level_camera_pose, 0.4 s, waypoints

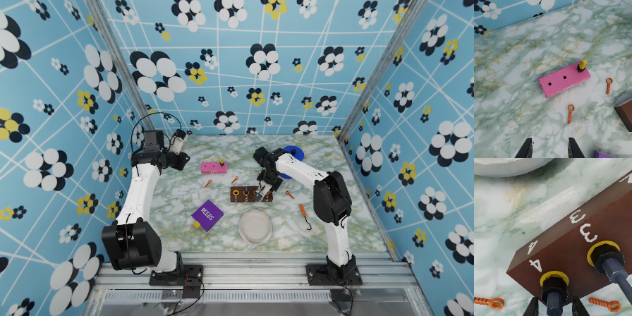R 140 815 463, -1 100 3, -81 -2 58, 27. L -224 637 513, 30 71 64, 90 0 -43, 29. Camera 884, 0 78 62, 100 1 0
R535704366499600503419498558027 L444659378530571564590500457029

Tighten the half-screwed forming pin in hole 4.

R535705366500600502419499558027 L444659378530571564590500457030
